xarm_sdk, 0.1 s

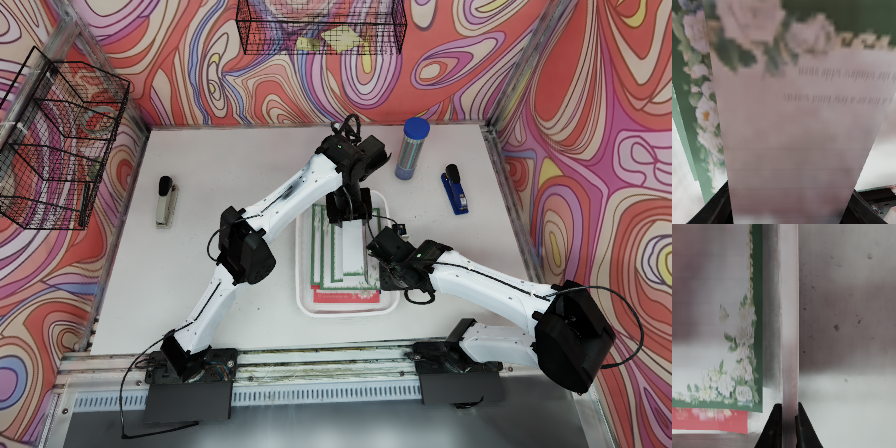R 183 -176 68, 30 -1 -95, 1 -100 1, 10. L 301 -72 136, -5 -14 -99, 3 -99 14, 51. Camera -128 -10 900, 49 -3 -87, -3 -100 1
right.set_servo_cartesian([182.7, -175.7, 67.6, 179.4, -17.5, 0.5])
right.set_gripper_position(91)
left.set_servo_cartesian([301.3, -71.5, 135.7, 172.2, 2.9, 1.4])
left.set_gripper_position(472)

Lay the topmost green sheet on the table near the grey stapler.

right.set_gripper_position(30)
left.set_servo_cartesian([302.6, -67.0, 167.9, 169.5, -0.1, 0.5])
left.set_gripper_position(419)
